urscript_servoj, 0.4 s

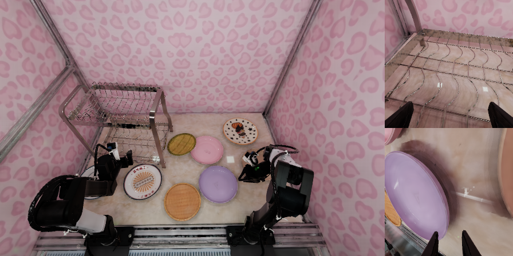R joints -22 94 54 -62 -30 -25, 234 -308 60, 0 53 -84, 0 -84 -53, 27. L joints 3 86 17 48 0 -3, 374 324 94, 93 6 -36, 8 -100 5, 94. Camera -122 -60 890, 64 0 -77, -1 -100 -1
servoj([-0.3840, 1.6400, 0.9459, -1.0899, -0.5177, -0.4372]) # right
rq_move(182) # right
servoj([0.0487, 1.4928, 0.2949, 0.8443, -0.0062, -0.0452]) # left
rq_move(0) # left

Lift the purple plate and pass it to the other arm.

servoj([-0.3820, 1.6425, 0.9511, -1.1201, -0.5361, -0.4400]) # right
rq_move(185) # right
